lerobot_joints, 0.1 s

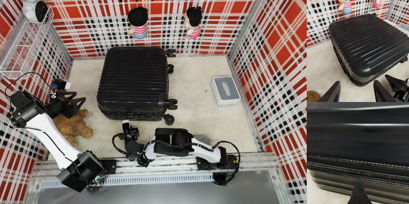R joints 84 139 67 80 75 -9, 214 143 95, 99 14 2, 14 -99 2, 0. L joints 45 60 70 -80 64 67, 228 318 316, 74 -52 -43, -57 -82 2, 49. Camera -166 17 930, 50 -1 -86, -4 -100 -1
{"right_j1.pos": 84.1, "right_j2.pos": 139.5, "right_j3.pos": 66.8, "right_j4.pos": 80.3, "right_j5.pos": 75.2, "right_j6.pos": -8.9, "right_grip.pos": 0, "left_j1.pos": 45.2, "left_j2.pos": 60.4, "left_j3.pos": 70.3, "left_j4.pos": -79.9, "left_j5.pos": 63.5, "left_j6.pos": 66.6, "left_grip.pos": 54}

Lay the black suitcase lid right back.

{"right_j1.pos": 84.2, "right_j2.pos": 139.1, "right_j3.pos": 67.0, "right_j4.pos": 79.2, "right_j5.pos": 75.7, "right_j6.pos": -8.6, "right_grip.pos": 0, "left_j1.pos": 45.2, "left_j2.pos": 60.4, "left_j3.pos": 70.3, "left_j4.pos": -79.9, "left_j5.pos": 63.5, "left_j6.pos": 66.6, "left_grip.pos": 55}
